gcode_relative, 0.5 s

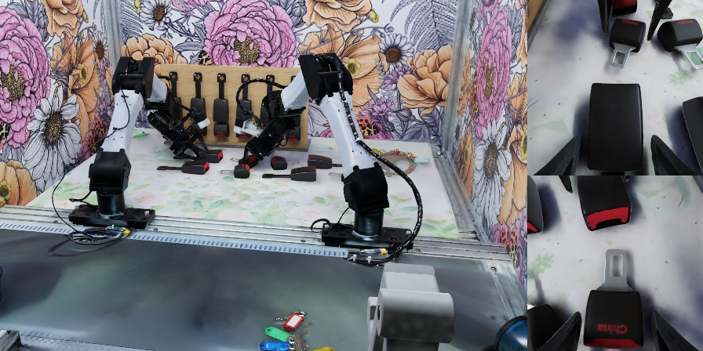R 423 42 21, 18 59 -79, 96 -29 0, 65. L 449 207 21, -4 -79 -61, -100 5 0, 65. Camera -1079 -254 595, 91 16 -38, 17 -99 0

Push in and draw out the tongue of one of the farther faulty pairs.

T1 G91 G1 X0.0 Y0.2 Z-0.1 A0.2 B-0.1 C0.1 S24.1
T2 G91 G1 X-0.3 Y-0.5 Z-0.4 A-0.4 B0.0 C0.0 S23.6
